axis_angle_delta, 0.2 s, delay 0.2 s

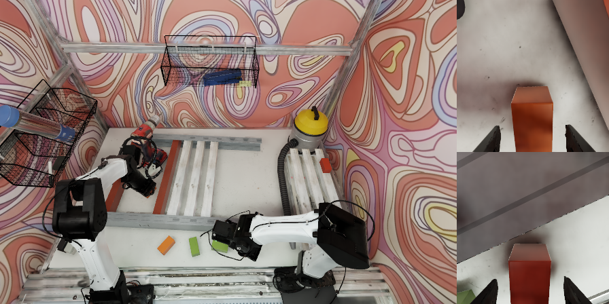R 116 -119 27, 14 -10 -98, -57 -82 0, 58. L 396 264 30, 14 -10 -99, -59 -81 0, 57. Camera -118 -16 872, 63 -8 -77, -12 -99 1

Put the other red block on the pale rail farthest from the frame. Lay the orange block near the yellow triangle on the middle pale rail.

right position: 0.2 0.0 -0.7; rotation: 0.34 -0.12 0.93 0.6; gripper: 0.0
left position: 0.4 -0.2 -1.1; rotation: -0.31 0.71 0.64 0.8; gripper: 0.0
